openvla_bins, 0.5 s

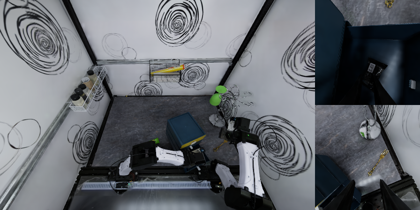R 451 201 736, 18 21 96, 93 29 -24, 55. L 236 367 797, 36 22 91, 48 79 -39, 25. Camera 893, 0 -65 -76

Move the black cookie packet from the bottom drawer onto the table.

128 128 128 128 128 128 152 128 132 132 128 127 128 23
